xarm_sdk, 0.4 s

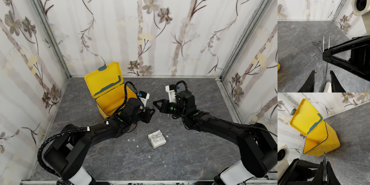R 371 -24 184, 56 74 -37, 36 -62 -70, 7. L 345 1 157, 58 -67 -46, -56 -74 37, 30. Camera -137 79 879, 64 -1 -77, -1 -100 1
right.set_servo_cartesian([371.5, -24.3, 184.5, -118.1, -38.0, -19.3])
right.set_gripper_position(66)
left.set_servo_cartesian([344.8, 0.8, 157.3, 141.1, -53.5, -4.1])
left.set_gripper_position(269)

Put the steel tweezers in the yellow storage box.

right.set_gripper_position(0)
left.set_servo_cartesian([348.4, -2.2, 157.3, 141.2, -53.5, -4.1])
left.set_gripper_position(270)
